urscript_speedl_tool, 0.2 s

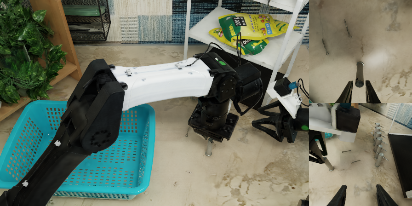R 264 612 532, -78 42 46, 51 1 86, 49. L 134 638 489, 7 99 15, 88 1 -48, 23. Camera 713, -1 72 69, 100 2 0

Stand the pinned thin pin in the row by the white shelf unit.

speedl(in_tool([-0.004, -0.011, 0.005, 0.03, -0.02, 0.01]), a=5) # right
rq_move(120) # right
speedl(in_tool([0.055, -0.119, -0.047, -0.05, -0.08, -0.26]), a=5) # left
rq_move(196) # left
